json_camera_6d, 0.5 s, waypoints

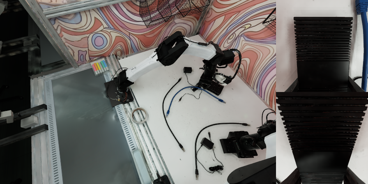R 469 267 636, -1 48 88, 3 88 -48, 67. L 440 -53 815, 26 61 74, -59 71 -38, 67. Camera 710, 0 -47 -88
{"right": {"position": [0.469, 0.267, 0.636], "rotation": [0.999, -0.021, 0.027, 0.032, 0.876, -0.482], "gripper": 0.067}, "left": {"position": [0.440, -0.053, 0.815], "rotation": [0.762, 0.341, -0.551, -0.592, 0.711, -0.379], "gripper": 0.067}}

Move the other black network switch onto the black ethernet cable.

{"right": {"position": [0.471, 0.239, 0.585], "rotation": [0.999, -0.023, 0.025, 0.032, 0.876, -0.481], "gripper": 0.055}, "left": {"position": [0.430, -0.065, 0.793], "rotation": [0.765, 0.339, -0.548, -0.590, 0.709, -0.385], "gripper": 0.055}}
